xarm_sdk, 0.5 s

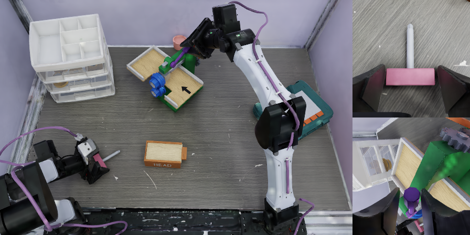R 529 -43 247, 62 50 -60, -19 -64 -74, 30. L 216 256 19, 51 -73 -46, -82 -57 0, 74. Camera -153 4 980, 49 -1 -87, -1 -100 0
right.set_servo_cartesian([529.5, -42.8, 247.1, -129.0, -17.8, -37.3])
right.set_gripper_position(285)
left.set_servo_cartesian([216.2, 256.3, 18.6, 179.9, -62.9, -55.3])
left.set_gripper_position(712)

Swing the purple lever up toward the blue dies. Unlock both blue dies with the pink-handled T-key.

right.set_servo_cartesian([529.9, -43.7, 245.8, -129.3, -17.8, -37.5])
right.set_gripper_position(64)
left.set_servo_cartesian([216.2, 256.6, 18.9, 180.7, -62.9, -55.9])
left.set_gripper_position(494)
